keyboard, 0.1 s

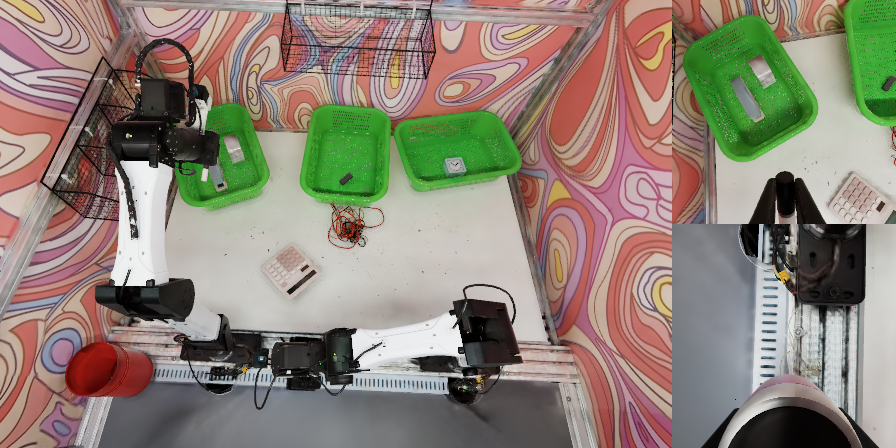R -93 867 78, -46 89 1, 1 0 100, 59. L -279 601 501, 2 79 61, 99 9 -15, 11. Camera 963, 1 89 46, 100 -1 0

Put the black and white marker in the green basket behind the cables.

R> d7 r4 w12 e1 x41 L> d7 f5 w4 x11
